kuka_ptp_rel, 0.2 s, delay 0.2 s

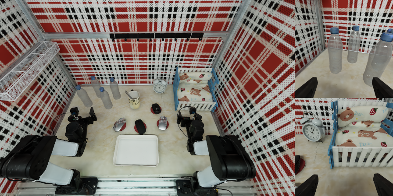R joints 2 92 16 64 4 -2, 385 -307 117, 98 -5 -21, -4 -100 4, 86. L joints -1 90 12 76 -14 -3, 372 339 157, 97 23 -4, 23 -97 4, 86. Camera -49 -60 796, 64 1 -77, 1 -100 0

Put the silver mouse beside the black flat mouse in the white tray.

R: PTP_REL {A1 1.90, A2 -3.17, A3 2.10, A4 -15.49, A5 3.17, A6 2.75}
R: GRIP(73.4)
